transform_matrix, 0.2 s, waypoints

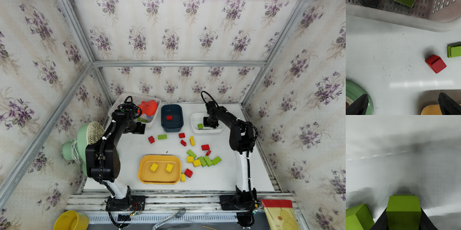R 500 -220 19, 26 -3 -97, -9 -100 1, 31. L 369 287 141, 26 -1 -97, -5 -100 0, 89. Camera -123 64 889, 64 -1 -77, -1 -100 1
right matrix: 0.962 -0.092 0.256 0.500 -0.088 -0.996 -0.029 -0.220 0.257 0.006 -0.966 0.019; gripper: 0.031
left matrix: 0.965 -0.049 0.257 0.369 -0.048 -0.999 -0.011 0.287 0.257 -0.002 -0.966 0.141; gripper: 0.089

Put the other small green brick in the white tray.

right matrix: 0.962 -0.092 0.257 0.501 -0.088 -0.996 -0.029 -0.220 0.258 0.005 -0.966 0.019; gripper: 0.000
left matrix: 0.966 -0.049 0.255 0.369 -0.048 -0.999 -0.010 0.287 0.256 -0.003 -0.967 0.141
